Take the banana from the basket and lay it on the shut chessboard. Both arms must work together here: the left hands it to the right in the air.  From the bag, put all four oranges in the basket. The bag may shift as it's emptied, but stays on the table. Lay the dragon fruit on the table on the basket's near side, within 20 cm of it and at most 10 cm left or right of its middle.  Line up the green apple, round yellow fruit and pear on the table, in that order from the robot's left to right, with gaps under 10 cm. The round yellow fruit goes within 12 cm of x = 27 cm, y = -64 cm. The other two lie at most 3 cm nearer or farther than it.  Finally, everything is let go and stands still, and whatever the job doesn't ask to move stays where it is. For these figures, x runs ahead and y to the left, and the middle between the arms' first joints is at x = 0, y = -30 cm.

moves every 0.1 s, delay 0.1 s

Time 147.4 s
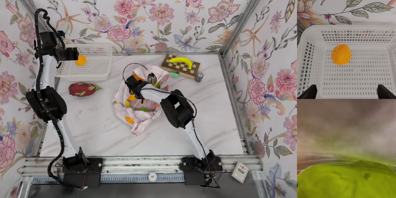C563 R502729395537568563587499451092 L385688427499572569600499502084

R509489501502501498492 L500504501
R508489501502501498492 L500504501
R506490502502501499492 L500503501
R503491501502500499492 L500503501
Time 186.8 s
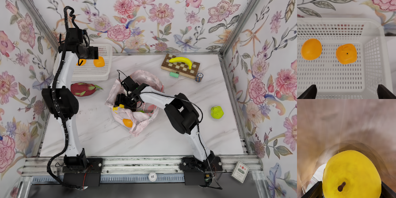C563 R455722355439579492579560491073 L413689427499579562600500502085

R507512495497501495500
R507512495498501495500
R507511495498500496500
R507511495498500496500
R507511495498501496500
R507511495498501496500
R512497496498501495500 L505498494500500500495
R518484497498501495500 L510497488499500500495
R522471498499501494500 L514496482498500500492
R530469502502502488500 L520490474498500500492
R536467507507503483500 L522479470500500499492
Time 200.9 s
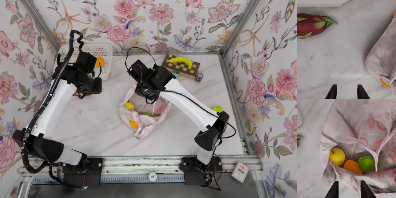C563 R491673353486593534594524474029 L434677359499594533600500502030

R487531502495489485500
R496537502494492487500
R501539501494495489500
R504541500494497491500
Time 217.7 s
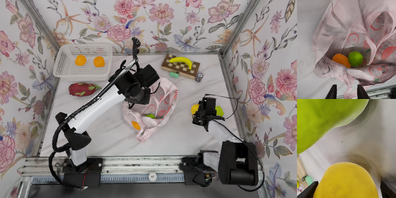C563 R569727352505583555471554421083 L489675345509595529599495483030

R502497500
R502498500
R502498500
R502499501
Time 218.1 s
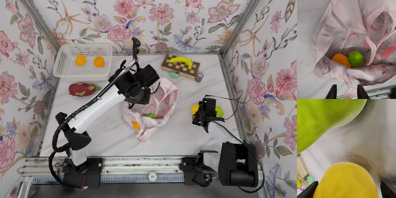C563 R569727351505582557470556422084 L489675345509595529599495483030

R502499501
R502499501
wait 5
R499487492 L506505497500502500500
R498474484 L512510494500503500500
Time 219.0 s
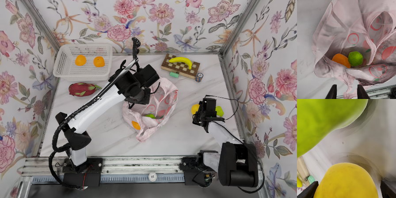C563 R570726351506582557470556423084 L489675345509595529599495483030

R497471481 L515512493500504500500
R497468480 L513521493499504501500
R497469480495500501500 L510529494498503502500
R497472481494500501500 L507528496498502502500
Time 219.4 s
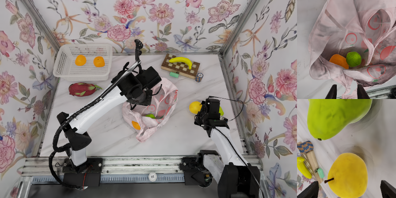C563 R570715348507579561470560426084 L491678344509595529598496482030

R497469483494500501500 L507526497498502501500
R497468483493499501500 L507524498499502500500
R497471485494499501500 L506524497
R496467486495499500500 L505526496498502501500
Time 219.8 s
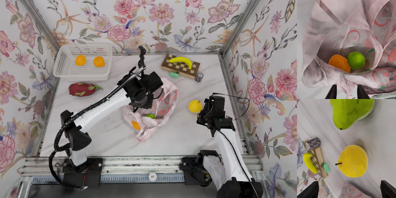C563 R570702345507579561469560426084 L491688344506596526598499482030

R496466485495499500500 L506525496498502501500
R496468487495499500500 L506523496
R497480489496499501500 L505529496498502501500
R497495490495499501500 L505535496497502501500
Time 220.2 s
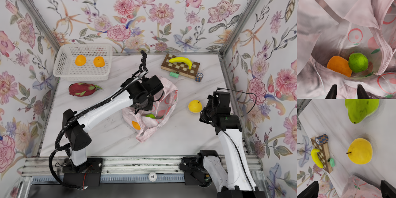C563 R570691343507579560469559426084 L491694344504597525598500482030

R497503492495499501500 L505540496497502501500
R496501495497499501500 L505542496497502500500
R497499497 L506541498
R497498498 L507540501
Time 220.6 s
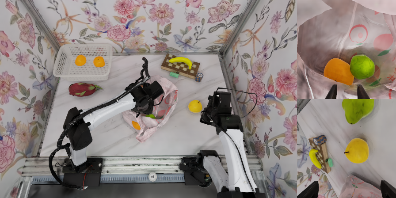C563 R570692341507581558469557424084 L491706343502598522598502482030

R497498499 L508536509501502498500
R497497500 L508534515502502498500
R498498501 L507531522502502498500
R498499501 L505530526503502498500
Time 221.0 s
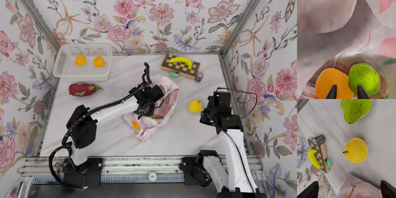C563 R569691341507582557469556423084 L493716347503597523598501481030

L503530523503502499530
L502530519503502499530
L500531512501502501516
L499530509
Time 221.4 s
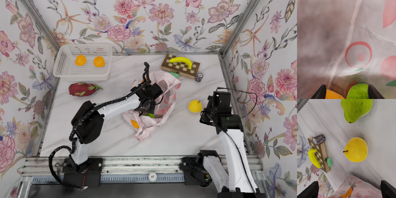C563 R569691341507582557469556423084 L494724355505597525598500482059

L498529506
L497529504
L496529503
L497530503
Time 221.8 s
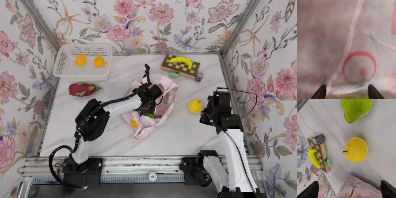C563 R569692341507582557469556423084 L494731357504597526598500481059

L497522502
L497515500
L489512498
L481512496
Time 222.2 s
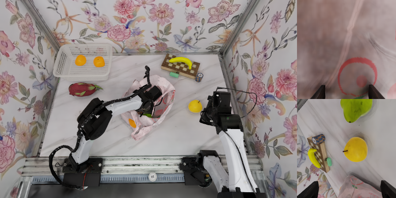C563 R569692341506582557469556423084 L494734358505596527598500481059

L474512493
L468511491
L464512488497501503500
L465510485496501503500
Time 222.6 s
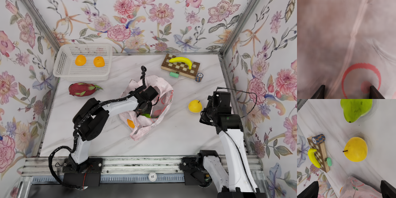C563 R569692341506582557469556423084 L490734359507595530598499481059

L466510483495502503500
L466510483495502503500
L466510482495502503500
L465509481494502504500
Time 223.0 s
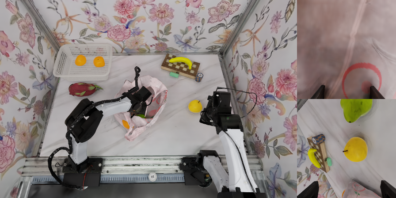C563 R569692341506582557469556423084 L481734358507595531598499481059

L473509483494502504500
L481509484494502503500
L490498488500501502495
L493489491504501501495
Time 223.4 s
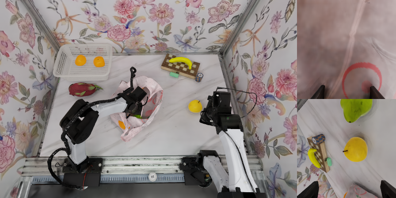C563 R569692341506582557469556423084 L478734358507595531598499481058

L495483493507501501492
L498482501512500499492
L501482508516499498492
L504484510518499497500
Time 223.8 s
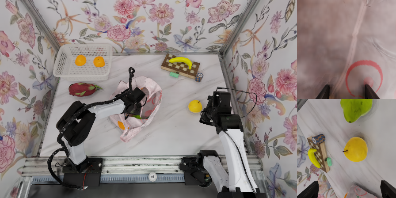C563 R569692341506582557469556423084 L475732358505593537598501482046

L505486509514500497500
L505486509514500496500
L505484510514500496500
L505484509514500496500
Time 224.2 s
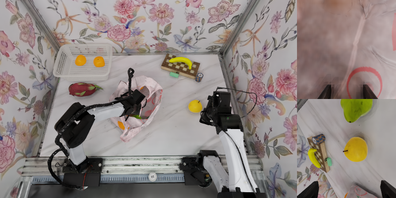C563 R569691341506582557469556423084 L475731361506588546599502483045

L507483510515500496500
L507483510515500496500
L506484507512501496500
L505484504509501497500
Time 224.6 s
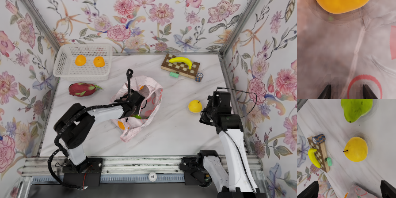C563 R569691341506582557469556423084 L476731364506584554599502485045

L505485502507502497500
L504486500506502497500
L504487499505502498500
L503488498505502498500
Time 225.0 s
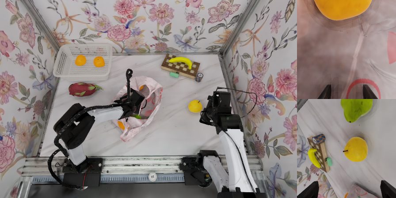C563 R569691341506582557469556423084 L476729364507582557599502485045

L504489499504501498500
L503494499503501499500
L501498500
hold
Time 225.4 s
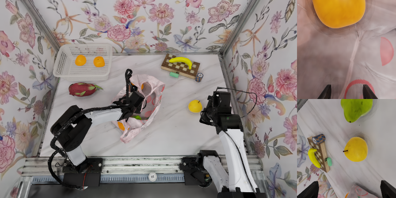C563 R569691341506582557469556423084 L478726365510579560599501484045

L499502499
hold
hold
hold
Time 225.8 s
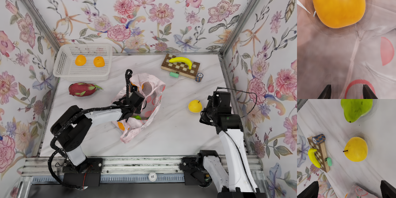C563 R569691341506582557469556423084 L477727364509580560599501484045

R499506504495494496510 L501500511503498500540
R497512508491488493510 L501498522506497499540
R495516511488483490505 L502498532509496499528
R495520511487480488500 L504499538510495499508
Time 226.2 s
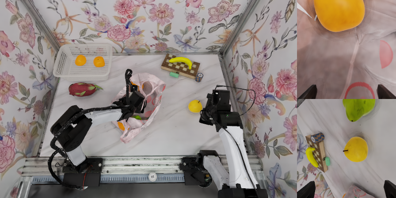C563 R568694344505585552477552418093 L478725367509577563599501484088

R495518510487479487500 L503499544511494499500
R497514510489479487500 L503496545512494498500
R498514511488479486500 L504493546514494498500
R500517509487479486500 L504492545515494498500
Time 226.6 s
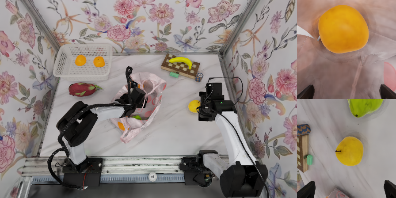C563 R565699348504591541500541409093 L479725378507570571599501489091

R500518508486479485500 L505495544514494498500
R501518506486479485500 L504497544513494499500
R501518505485479485500 L502502540510495499500
R502518504485479485500 L501506536507496499500
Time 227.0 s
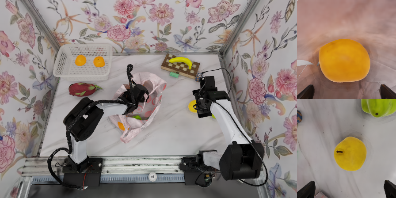C563 R563705353507595531523529407093 L480724388504561579600502494091

R502519504484479484500 L499510532505497499500
R502519503484479484500 L500513531503498499500
R504522503484480485500 L500511523
R506525502485481485500 L500508516
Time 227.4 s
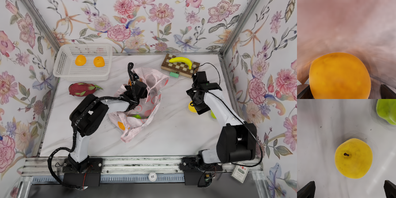C563 R562709357512597522542515411093 L480726395503558581600502496091

R509527500487486488500 L500505511
R510527499490490490500 L501504510
R511524499494494493500 L501505509
R511521499497496494500 L500505508
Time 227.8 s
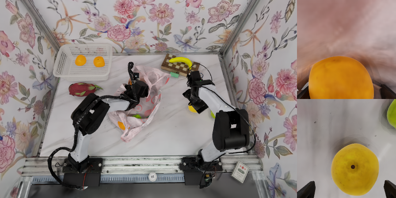C563 R562718360518597514555502417093 L480726397502557582600501496091

R511520496497498495500 L500505504
R510518492495499496500 L500504501
R510518491495499496500 L500504499
R510518491495499497500 L500504498
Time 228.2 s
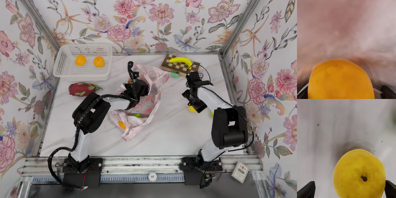C563 R562720361519597516558503418093 L480727398502556583600501497091

R510520490495500497500 L500503499
R510521490495500497500 L500503499
R509521490495500497500 L500503499
R509518490495500497500 L500503499
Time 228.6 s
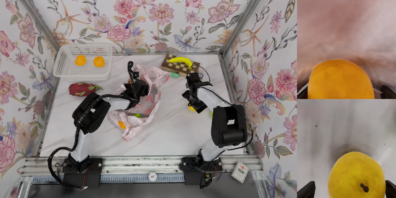C563 R563723362519597517558503419093 L480727398503556583600501496091

R509514490495500497500 L500503498
R509512488495501497500 L500503498
R509511487494501497495 L500503498499500501495
R509511486494501497495 L500502498499500501495
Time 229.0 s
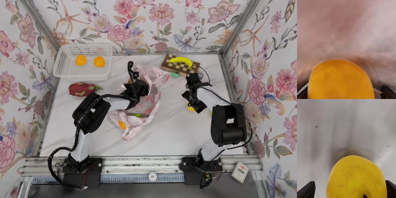C563 R563724362519597517558503419091 L480727398503557582600501496090

R509511486494501497492 L500502499499500501492
R507510487495500497492 L499499499500500500492
R505506492496500498492 L500495501501500500492
R503502496498500499492 L500495501501500499492
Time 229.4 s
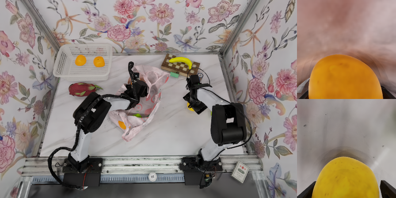C563 R565727360521597513558499418080 L480729398503558581600502496079

R502500498499500499492 L500494501501500499492
R501499499499500500492 L500495501501500500492
R500499499500500500492 L500495501501500500492
R500499500500500500492 L500495501501500500492
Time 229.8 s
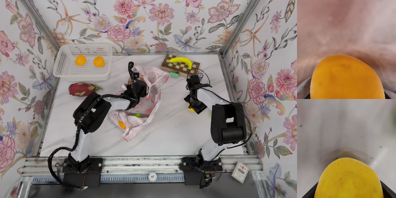C563 R565727359521597513558498418069 L480729398503558581600502496069

R500499500500500500492 L500495501501500500492
R499499500500500500492 L500495501501500500492
R499499500500500500492 L500495501501500500495
R500499501501500500495 L500495501501500500495
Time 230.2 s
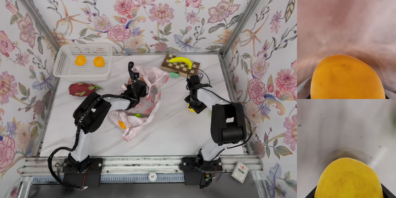C563 R565727359521597512558498418065 L480729398503558581600502496068

R499499501501500500495 L500495501501500500506
R499499501501500500506 L500495501
L500496501
L500496501
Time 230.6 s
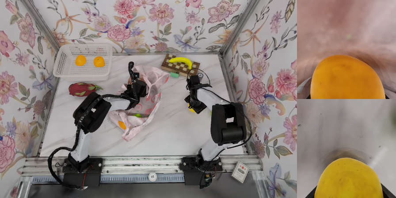C563 R565727359521597512558498418065 L480729398503558581600502495068

L500496501
L500496501
L500496501
L500497501
L500498501
hold
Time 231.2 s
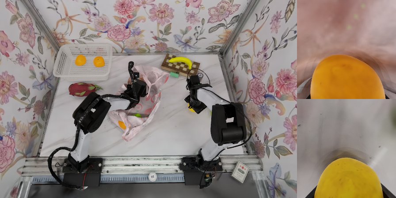C563 R565727359521597512558498418065 L480728398503558581600502495068

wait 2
R503494496 L499487492
R505489492 L499475483
R505487492 L499471480
R509489485 L497482470495501500500
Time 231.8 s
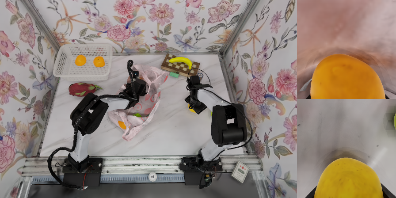C563 R566725358521597513557499418065 L479719397503556583600501496068

R513494478 L499500461489503502500
R514500475 L496517452482505504500
R512502479 L496522449478507505500
R506506489 L495520448475509505500
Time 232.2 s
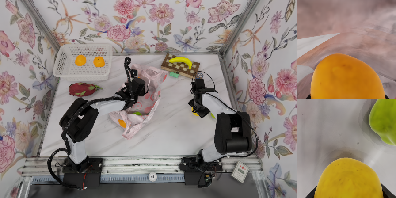C563 R570724350522597512556497417065 L479713388505561579600501493068

R503509497 L494516448474511505500
R500506503 L492513447472512505500
R500503506 L491511447472512505500
R500501505501499501526 L491508448473511505500
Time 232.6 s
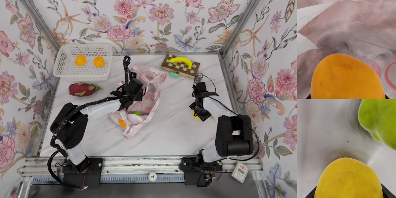C563 R571726348522597512557497418065 L477713376509576564599501484068

R500501504501499501526 L493505449474510505500
R500501503500499501515 L494502447476507505500
R499501503 L494501444478503504500
R499501503 L492500441479500505500
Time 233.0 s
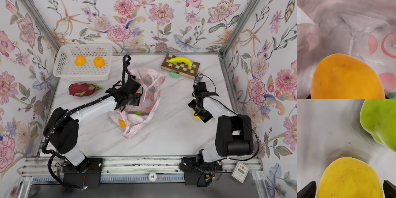C563 R571726349522597512557497418090 L474710364510587548598501478068

R499501502 L495502449482500504500
R494478499 L495484457487499503500
R489455495 L494466462491498502500
R487432495 L494447467494498501500
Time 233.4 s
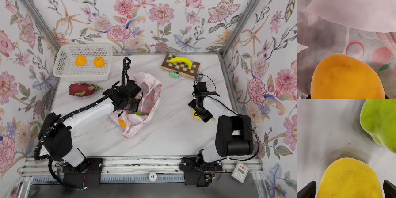C563 R571724349522597511558496418090 L473706353508592539597501478068

R488421492 L494437471495498501500
R486422487499497501500 L490438474494498503500
R484428482496493500500 L486443474492499505500
R477440481495486499495 L477460481491499507500
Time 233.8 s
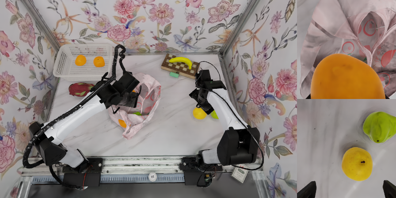C563 R567697352521596519561502421090 L474676349514589543598495479068

R472448482496480498495 L471475490490498508500
R470458484496476498492 L468501501489498510500
R471463487497474498492 L468516511489498509500
R471468490499474498492 L472525516490500508500
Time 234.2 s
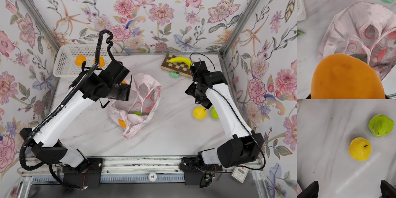C563 R558682350518596522577501436080 L464664350510589544599497483068

R469473493499473498492 L477525519491502506500
R468479494499473498492 L480524520492502505500
R467482496499473498492 L481525522492502504500
R467487498499473498492 L483525524492502503500
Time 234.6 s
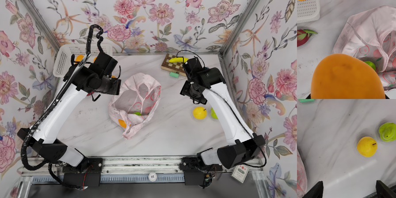C563 R548674350513595528591500459068 L454665356506590542599500487068

R466489499499472499492 L483524527493502501500
R466491499500472499492 L484522528494503501500
R465492499501472499492 L485520529496503500500
R464493500501472499492 L486519529496503499500
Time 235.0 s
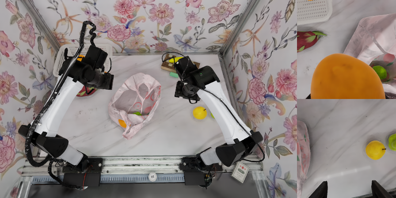C563 R538672350507595531599497485056 L444669364503592540599502489068

R464495502501472500492 L486518530497502499500
R464496504502472501492 L485518531497502499500
R464497504502471501492 L485519531497502499500
R463496504503471501492 L485520531497502498500
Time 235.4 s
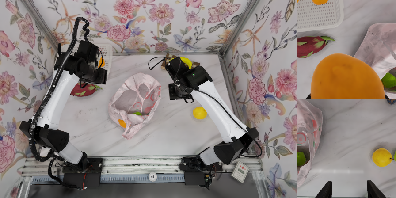C563 R530672350501595531599495512044 L436670372502591540600502491068

R462495504503471501492 L485521532497502498500
R462496504503471502492 L485522532497502498500
R462496504503471502492 L485522532497502498500
R462496503503470502494 L484523532497502498500
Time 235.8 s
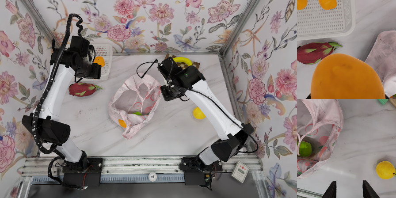C563 R520673351494595531592494539032 L428673380501591541600502493068

R461495503503470502500 L484523532498502497500
R461495502503470502500 L483524532498502497500
R461495502503470502500 L484524532498502497500
R461496501502470502500 L484524532498501497500
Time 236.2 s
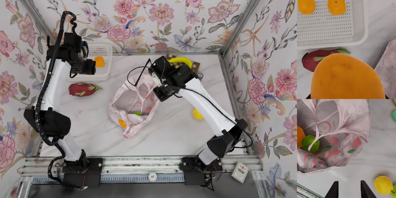C563 R511673352487595529578492563030 L419676388500591541600503495068

R461496501502470502500 L484525532498501497500
R460496500502470502500 L483526532497501497500
R460497499502469502500 L483527532497501497500
R460497498501469502500 L483529531497501497500
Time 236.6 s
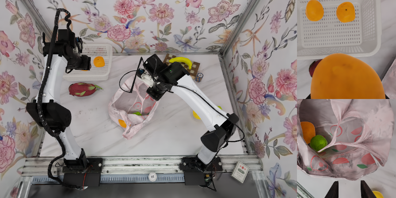C563 R501673354480594526557490581030 L411678397499590543600503497068

R461497497501469502500 L483532528497501497500
R461498495500470501500 L483533527497501497500
R461499493500469500500 L483534529498501497500
R465500492499472500500 L482537531499501497500
